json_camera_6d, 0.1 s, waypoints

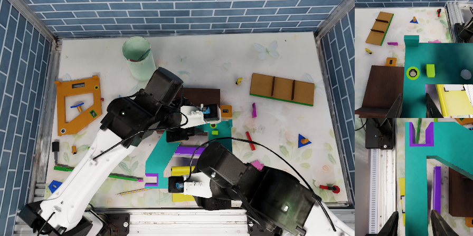R 47 164 559, -48 23 85, 0 -96 27, 43. L 57 21 604, 71 18 68, 0 97 -26, 28. Camera 868, -2 -26 -97
{"right": {"position": [0.047, 0.164, 0.559], "rotation": [-0.877, -0.125, -0.464, -0.003, -0.964, 0.266], "gripper": 0.043}, "left": {"position": [0.057, 0.021, 0.604], "rotation": [0.707, -0.188, -0.682, 0.004, 0.965, -0.262], "gripper": 0.028}}

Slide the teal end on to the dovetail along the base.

{"right": {"position": [0.047, 0.164, 0.559], "rotation": [-0.874, -0.130, -0.469, 0.001, -0.964, 0.265], "gripper": 0.044}, "left": {"position": [0.057, 0.022, 0.600], "rotation": [0.692, -0.190, -0.696, 0.003, 0.966, -0.260], "gripper": 0.000}}
